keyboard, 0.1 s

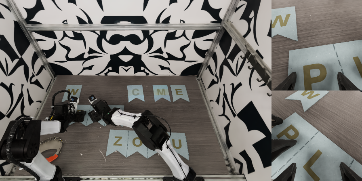R -236 833 512, -51 65 56, 74 0 67, 77. L -355 852 515, 13 66 74, 98 1 -18, 76. Camera 882, 1 78 63, 100 -1 0

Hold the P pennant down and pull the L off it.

R> f1
